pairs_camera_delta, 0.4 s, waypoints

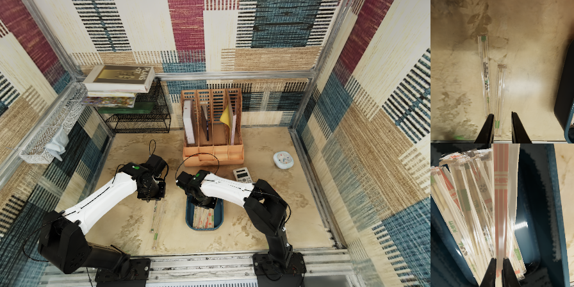R -34 268 870, 11 52 85, 95 19 -24, 9. L -249 227 837, 0 52 85, 100 -2 1, 18. Camera 915, -1 -63 -77

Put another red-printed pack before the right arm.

R: position x=+35 y=-35 z=-45 rotation rx=+0.9 ry=-1.7 rz=+1.1 grip=-9 | L: position x=+34 y=-2 z=+3 rotation rx=+0.1 ry=+0.1 rz=+0.0 grip=+52
